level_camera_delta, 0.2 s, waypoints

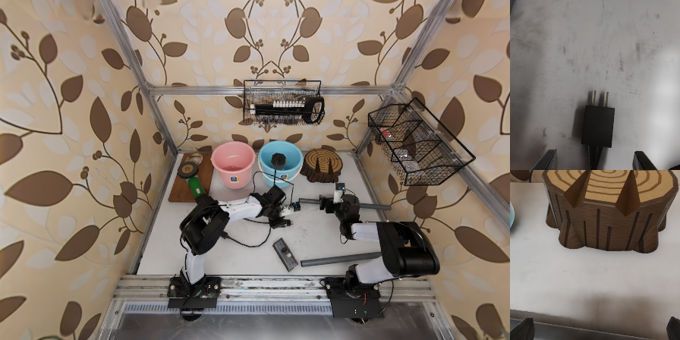R 364 815 496, -2 46 89, 100 -1 2, 93. L 122 837 390, 51 86 9, 15 1 -99, 54. Camera 888, 0 77 63, 100 1 0

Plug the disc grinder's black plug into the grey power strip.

R500500500 L503498496498502498499
